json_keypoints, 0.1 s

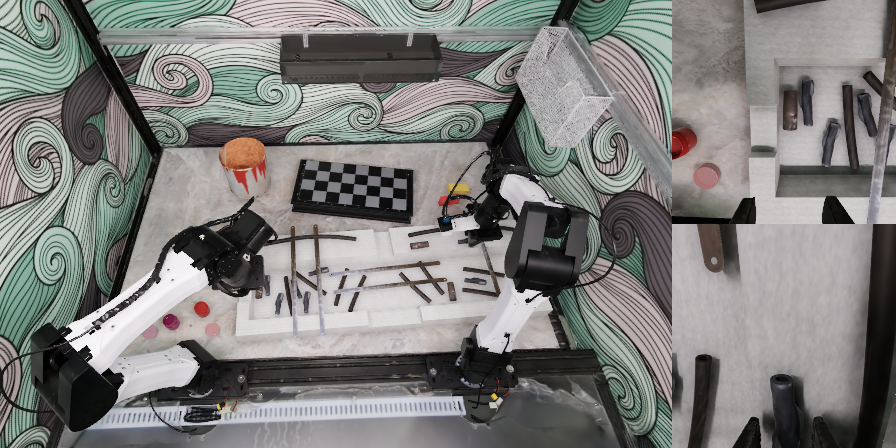R 322 -364 72, 1 8 -100, 100 5 1, 27. L 183 198 156, 28 1 -96, 5 -100 0, 36. Camera -180 21 918, 55 -3 -83, -4 -100 1
{"right": {"points": [321.4, -373.3, 191.3, 298.8, -364.7, 71.4, 346.0, -362.4, 71.9]}, "left": {"points": [148.8, 196.9, 271.3, 184.0, 170.3, 156.3, 181.5, 226.0, 156.1]}}

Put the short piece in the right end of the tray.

{"right": {"points": [320.3, -373.2, 186.2, 297.0, -364.7, 66.4, 344.7, -362.4, 66.8]}, "left": {"points": [148.9, 197.0, 271.3, 184.0, 170.3, 156.3, 181.6, 226.0, 156.1]}}
